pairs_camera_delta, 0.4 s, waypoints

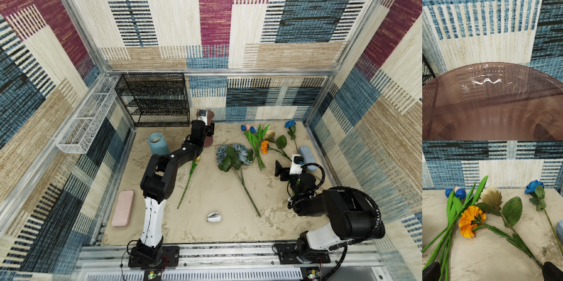R 373 109 882, -3 -66 75, 100 -1 2, 91. L -33 -105 977, 15 -62 77, 99 14 -8, 68. Camera 870, -2 -62 -78

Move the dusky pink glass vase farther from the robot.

R: position x=+0 y=+0 z=+0 | L: position x=+67 y=-30 z=+6 rotation rx=+7.2 ry=+12.1 rz=+8.3 grip=-41
